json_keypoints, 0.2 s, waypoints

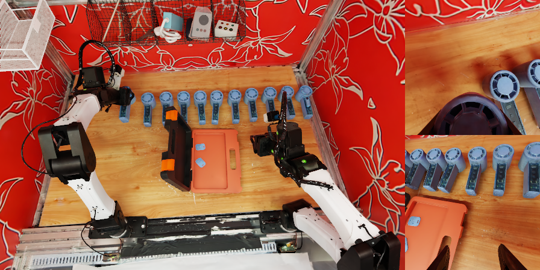R 277 -212 140, 71 28 -65, 21 -96 -18, 55. L 504 308 118, 62 -25 -74, -29 -95 9, 58. Camera -103 5 888, 47 -1 -88, -3 -100 0
{"right": {"points": [191.9, -245.8, 217.6, 268.9, -176.3, 146.7, 284.9, -247.9, 133.2]}, "left": {"points": [429.0, 338.2, 206.4, 492.5, 270.5, 120.9, 514.8, 345.2, 114.1]}}

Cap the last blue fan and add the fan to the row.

{"right": {"points": [184.5, -266.1, 205.5, 260.0, -204.4, 126.1, 276.5, -277.1, 120.5]}, "left": {"points": [449.0, 351.9, 196.9, 527.7, 314.1, 112.4, 537.4, 350.5, 113.5]}}
